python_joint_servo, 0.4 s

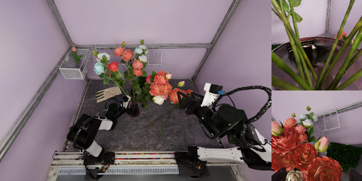R joints 75 47 80 -41 57 28, 184 -171 476, 95 31 -9, 26 -89 -39, 88. L joints -24 91 25 63 26 1, 345 75 172, 66 -75 -6, -75 -66 1, 66. Camera -120 59 880, 63 0 -78, -1 -100 0
right.servo_j([1.315, 0.821, 1.399, -0.713, 0.989, 0.493])
right.gripper.move(0.088)
left.servo_j([-0.414, 1.593, 0.439, 1.100, 0.447, 0.024])
left.gripper.move(0.066)

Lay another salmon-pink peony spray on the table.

right.servo_j([1.549, 0.984, 1.246, 0.010, 1.261, 0.000])
right.gripper.move(0.090)
left.gripper.move(0.063)
